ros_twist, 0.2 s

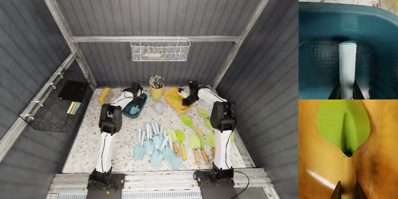R 516 -242 34, 27 18 -95, 54 -84 0, 23. L 541 141 27, 36 -17 -92, -39 -92 2, 20. Camera -49 60 799, 63 -1 -78, -2 -100 -1

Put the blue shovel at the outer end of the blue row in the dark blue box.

right_twist: {linear: {x: 0.000, y: 0.000, z: 0.000}, angular: {x: 0.00, y: 0.00, z: 0.00}}
right_gripper: {position: 0.034}
left_twist: {linear: {x: 0.000, y: 0.000, z: 0.000}, angular: {x: 0.00, y: 0.00, z: 0.00}}
left_gripper: {position: 0.032}
